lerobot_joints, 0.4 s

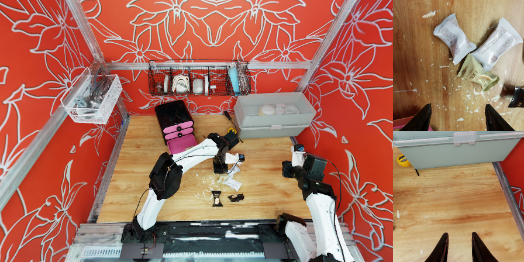R joints -18 45 35 -30 -9 -8, 264 -363 162, 76 -8 -64, -10 -99 1, 31. L joints -51 122 108 -65 2 38, 285 -51 98, 9 -16 -98, -100 -3 -9, 63. Camera -122 69 874, 64 0 -77, 0 -100 -1
{"right_j1.pos": -17.6, "right_j2.pos": 45.3, "right_j3.pos": 34.9, "right_j4.pos": -30.2, "right_j5.pos": -9.2, "right_j6.pos": -8.3, "right_grip.pos": 33, "left_j1.pos": -50.7, "left_j2.pos": 122.0, "left_j3.pos": 108.0, "left_j4.pos": -65.3, "left_j5.pos": 1.6, "left_j6.pos": 37.7, "left_grip.pos": 68}

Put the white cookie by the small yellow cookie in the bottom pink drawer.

{"right_j1.pos": -17.6, "right_j2.pos": 45.3, "right_j3.pos": 34.9, "right_j4.pos": -30.2, "right_j5.pos": -9.2, "right_j6.pos": -8.3, "right_grip.pos": 33, "left_j1.pos": -56.9, "left_j2.pos": 135.6, "left_j3.pos": 125.0, "left_j4.pos": -74.7, "left_j5.pos": 11.0, "left_j6.pos": 70.6, "left_grip.pos": 74}
